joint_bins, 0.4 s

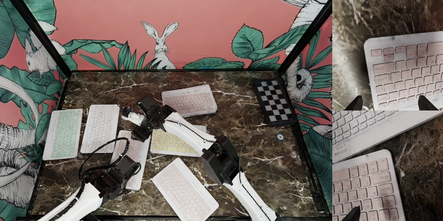R joints 46 150 132 -44 -25 -14, 377 176 38, 0 59 -81, 91 -34 -25, 66. L joints -36 66 32 -49 -14 -114, 166 227 50, 24 12 -96, 95 -22 21, 66. Camera 38 31 865, 48 2 -88, 0 -100 -2

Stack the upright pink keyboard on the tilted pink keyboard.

129 140 151 118 126 124 184 128 124 124 129 130 126 185
